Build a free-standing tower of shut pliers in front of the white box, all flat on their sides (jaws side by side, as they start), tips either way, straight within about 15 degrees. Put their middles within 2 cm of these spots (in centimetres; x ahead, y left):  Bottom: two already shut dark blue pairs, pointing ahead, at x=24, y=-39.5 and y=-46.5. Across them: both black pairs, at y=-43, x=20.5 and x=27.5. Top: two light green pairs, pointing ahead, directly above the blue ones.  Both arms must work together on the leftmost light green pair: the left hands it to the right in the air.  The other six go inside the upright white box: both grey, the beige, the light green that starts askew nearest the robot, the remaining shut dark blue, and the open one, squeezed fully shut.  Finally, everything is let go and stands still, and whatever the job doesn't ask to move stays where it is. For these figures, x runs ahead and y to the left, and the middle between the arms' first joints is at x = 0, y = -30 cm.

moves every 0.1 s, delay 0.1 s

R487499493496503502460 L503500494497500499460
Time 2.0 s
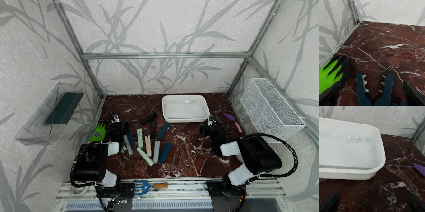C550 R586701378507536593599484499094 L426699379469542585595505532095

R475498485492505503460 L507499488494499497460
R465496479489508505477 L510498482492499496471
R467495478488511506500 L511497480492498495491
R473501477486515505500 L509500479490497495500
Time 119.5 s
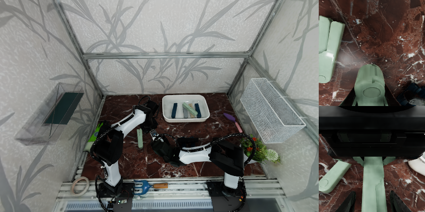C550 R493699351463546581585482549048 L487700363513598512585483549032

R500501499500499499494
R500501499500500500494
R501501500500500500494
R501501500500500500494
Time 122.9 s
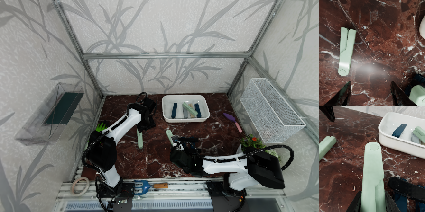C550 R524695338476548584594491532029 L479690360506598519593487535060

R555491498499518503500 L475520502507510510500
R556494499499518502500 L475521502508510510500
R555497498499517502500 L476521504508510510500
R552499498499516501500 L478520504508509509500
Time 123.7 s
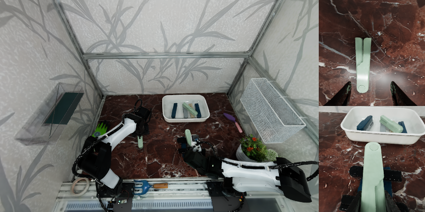C550 R547695336492551585599498510029 L470700359499596528598495519060

R520507501502507500500 L489517504503503505500
R516503501502506502500 L490514503503502504500
R513500502503506503500 L490513503502502504500
R511499502503506503500 L490513502502501504500
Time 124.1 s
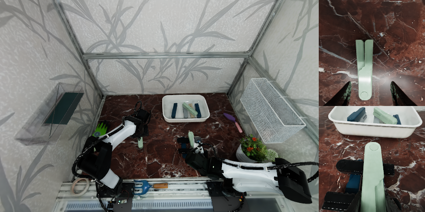C550 R552700335497553585600496506029 L469704359498595531599497515060

R510499502503506503500 L490513501502501504500
R511500502503505502500 L490514500501501504500
R510499502503505502500 L490512500501500504500
R509497503503505502500 L491509501501500503500
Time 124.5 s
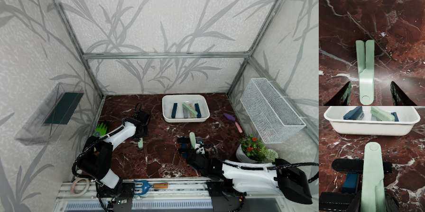C550 R554702335498554584600497504029 L468706359498595532599498514060

R506494503504504502500 L492508501501500503500
R505493503504504502500 L492508500500500503500
R505494502504503501500 L492508499500499503500
R505494502503504501500 L491508498499499503500
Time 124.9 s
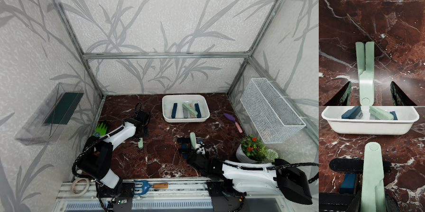C550 R554702335498553585600498504029 L468706360498594533599498513060

R505495502503503501500 L493507498
R504496502502502500500 L495504500
R503497501 L498502500
R502500500 L499503499
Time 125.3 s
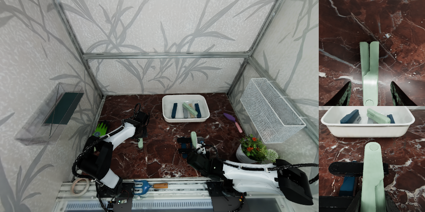C550 R555700336499551586600499501029 L466707360496594533599499514060

L500503499
L500502499
hold
hold
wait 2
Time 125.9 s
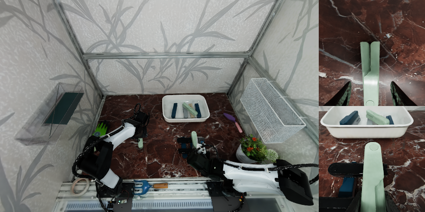C550 R555700336500550586600499501029 L466707360495594533599500514060

hold
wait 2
R500505500 L499510501
R500509500 L499520502
R499512500 L499529502
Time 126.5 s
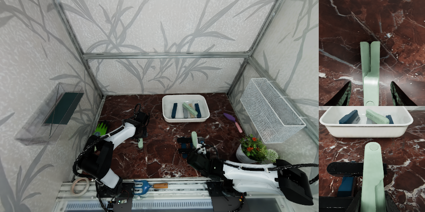C550 R556701335501551586600498501029 L466709360495595532599500514060

R497511501 L499531501
R495507502501500503500 L501524504
R494505502501500504500 L502518506504500499500
R494501502501500504500 L503510507504500498500
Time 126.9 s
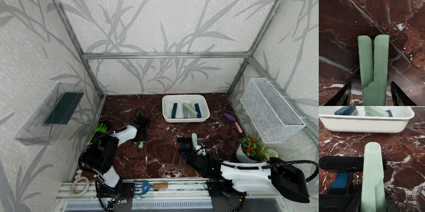C550 R557705335502552586600495501029 L465719358494595529599502514060

R495500502501500504500 L502505505503500499500
R496500501501500503525 L502501504503500499495
R497500501501500502525 L501501502502500500495
R497499501500500502514 L500501501501499500494
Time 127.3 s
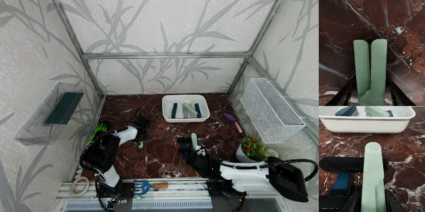C550 R556706335501551586600497500053 L465720360495595532599500514055

R498499500 L500501500501500500494
R498499500 L500502499500500500494
R498499500 L500501499500500500494
R498499500 L500500500500500500494
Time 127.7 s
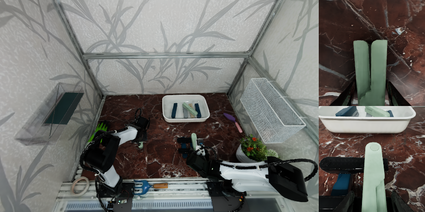C550 R556706336501551586600498500053 L465720360495594532599500514047

R498499500 L500500500500500500494
R498499500 L500500500500500500494
L500500500500500500494
L500500500500500500494
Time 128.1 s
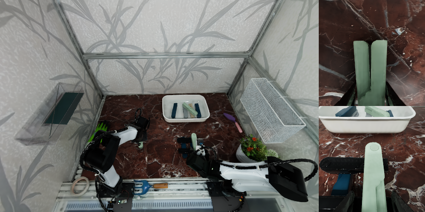C550 R556706336501551586600498500053 L465720360495594532599500514040

L500500500500500500494
L500500500500500500494
L500500500500500500494
L500500499500500500494
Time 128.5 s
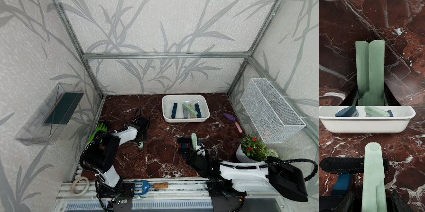C550 R556706336501551586600498500053 L465720360495594533599500515031

L500500499500500500494
L499500499500500500495
L499500499500500500495
R499489500 L500487499500500500507
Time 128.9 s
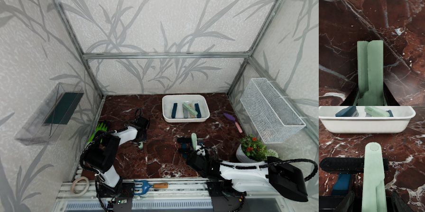C550 R556706336501551586600498500053 L465720360495594533599500515030

R499478500 L500474499
R501463501 L506456498
R504456501 L513440500
R513462504496499496500 L526444500503501499500
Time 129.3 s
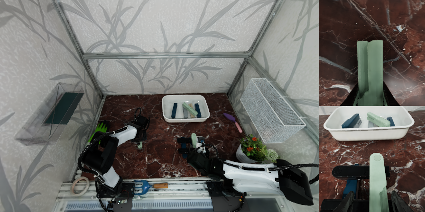C550 R554696337498549587600504500053 L465715359494595531599502514030

R521472507493499493500 L535458492
R524481509491498491500 L537475485498501500500
R523488511489496491500 L537483485
R523492515487494492500 L538485489499499500500
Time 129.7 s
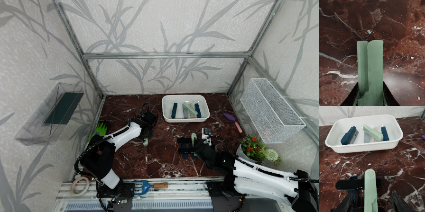C550 R561683342502552585600505495053 L479703357497594533600500509030

R523494517487493494500 L539488490
R520496518487491495500 L540488490500499500500
R517498518487490496500 L541488491
R515500519487490497500 L540488492501499500500
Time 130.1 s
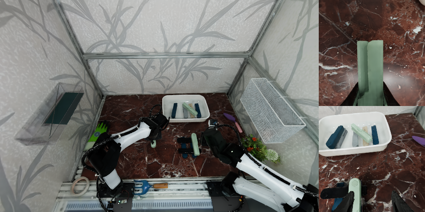C550 R571679348506560579600502492053 L491702353497595532600501506030

R515502520487489498500 L541488492
R515503521487489499500 L540488491500499500500
R515503521488490499500 L540488491
R514502522488490500500 L539489491500499500500
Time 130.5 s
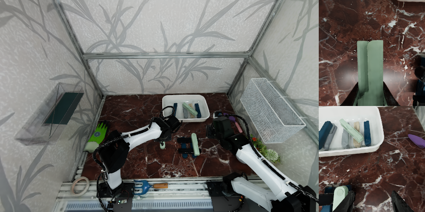C550 R580679356506570571600500492053 L505700350499595532600500504030

R515503523489490500500 L539490490500499501500
R517503522489491500500 L539491490500500501500
R518505522489491500500 L539492489
R516506521489492500500 L537493489500500501500
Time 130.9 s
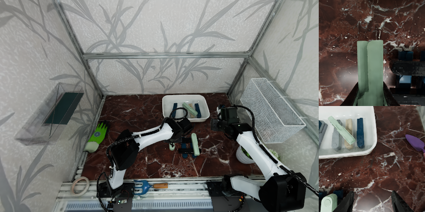C550 R589679364505578563600500493053 L520698347500594533600499501030

R515506519490492500500 L533494490
R509506513491493501500 L523495492
R506509508493493501500 L517499494500499502500
R504512506494494501500 L512502495
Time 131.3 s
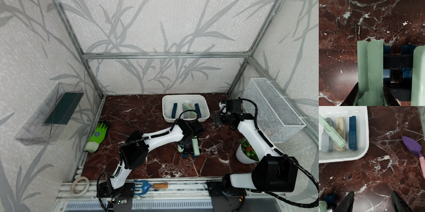C550 R595680371504583556600499495053 L532698344501594533600499499030

R504514505495495501500 L512503496
R503513505495495501500 L511503496
R502509505497496500500 L510502497
R501507505498496500500 L509500498
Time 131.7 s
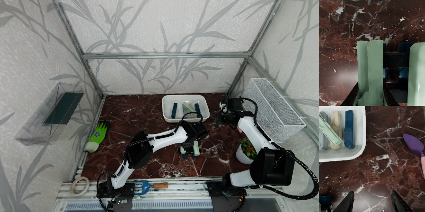C550 R598684373502586551600499497053 L535701343500595532600500499030

R501507505498496500500 L509499498501500500500
R502507506498496501500 L509499498
R502507507498497501500 L509500498
R500505505498497501500 L509499499
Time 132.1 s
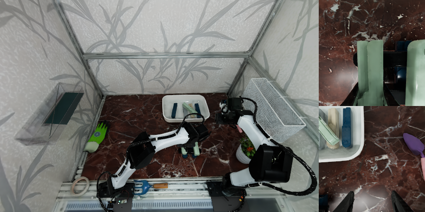C550 R599685374502587550600499497053 L537702342500595532600500499030

R498504503499497501500 L506497500
R498503502499497501500 L504495500
R497503501499497501500 L503494501
R498503501499497501500 L503494500
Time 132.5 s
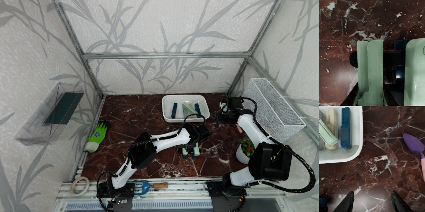C550 R600686375502587549600499497053 L538703342500595532600501499030

R497503501499497501500 L503494500
R498503501 L502496500
R498502500
hold
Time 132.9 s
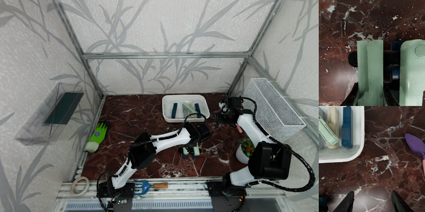C550 R599686375500587548600500500053 L539701342501594533600499499030

hold
hold
hold
hold
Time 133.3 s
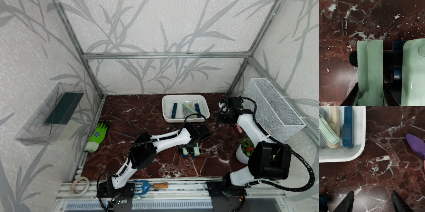C550 R599686375500587549600500500053 L539702342500594533600501499030

hold
L501507500
L501515500
L500514500
L499514499
L499509499500500501524
L499507500500500501524
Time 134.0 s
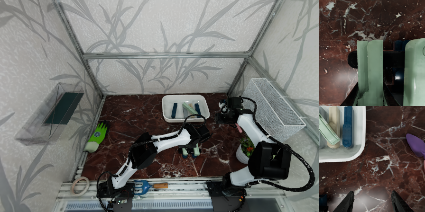C550 R599686375500587548600500500053 L539704342500594533600501499035

L499507499500500501514
L499507499
L499507498
L499505499
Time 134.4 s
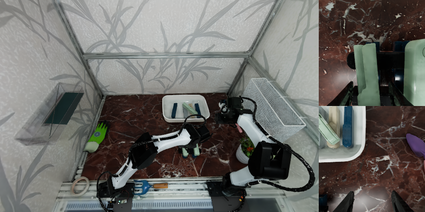C550 R599686375500587548600500500053 L539705342500594533600501500053

L499488499
L499471500
L497449502
L493434502
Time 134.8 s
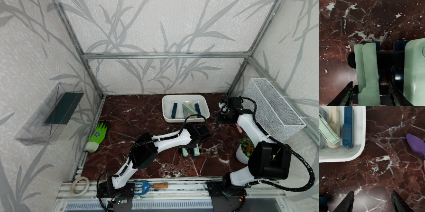C550 R599686375500587548600500500053 L539702342500594534600501499053

L475447505500501501500
L458465508499502503500
L447478510499503504500
L458477511500503501500
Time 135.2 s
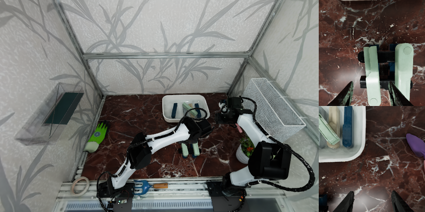C550 R599686375500587548600500500053 L535690343499594534600501499053

L465474513502504497500
L467476513502506496500
L461480513502506496500
L471480512502505495500
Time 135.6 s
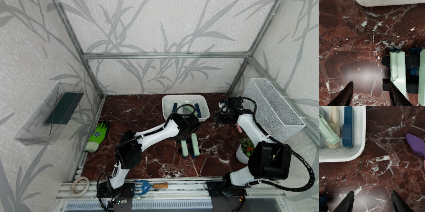C550 R599686375500587548600500500053 L521688347496594533600505498053

L472481514503505495500
L472482514503506494500
L465485514503507495500
L472483512503506495500
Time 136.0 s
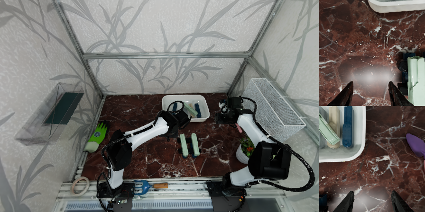C550 R599686375500587548600500500053 L507687352496594534600506496053

L473481514503506494500
L473483514503507494500
L466486514503508495500
L472485512503506495500
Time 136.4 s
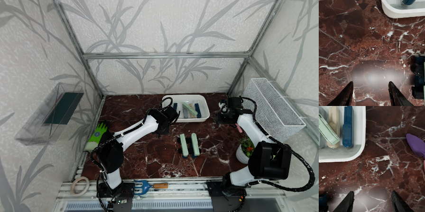C550 R599686375500587548600500500053 L498686356497594534600505495053

L474483512504507494500
L473484513504508494500
L467485514504508495500
L473485513504507495500
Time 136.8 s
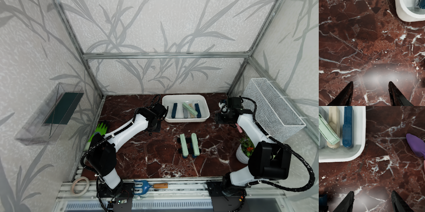C550 R599686375500587548600500500053 L486686360499594535600504493053

L475485513505508495500
L474486513505508495500
L468486514505508495500
L474485513505507495500
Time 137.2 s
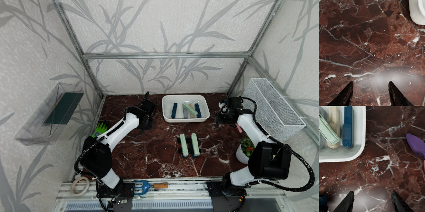C550 R599686375500587548600500500053 L475686364500594535599504491053

L475487513506508495500
L474489514506509495500
L471490514506509496500
L475488514506508496500
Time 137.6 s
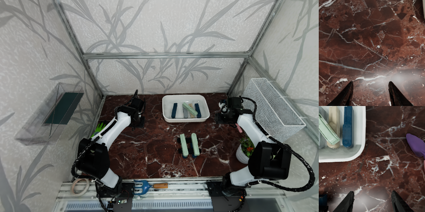C550 R599686375500587548600500500053 L462687369501594535599502489053

L487494511507508496500
L497500508507508496500
L500503506506507496500
L500499507507505496500
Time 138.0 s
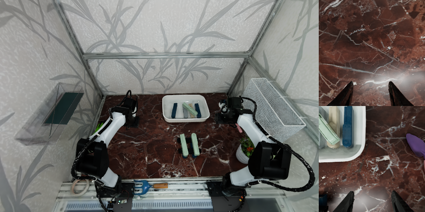C550 R599686375500587548600500500053 L457691369502594534599503485053

L499495510508504495500
L500495510507503496500
L500494509507503496500
L501494509507503496500
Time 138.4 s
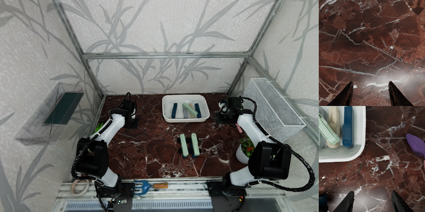C550 R599686375500587548600500500053 L456694370503594535599502484053

L500496507506503496500
L500495507506503496500
L501492508506503496500
L502490507506503496500
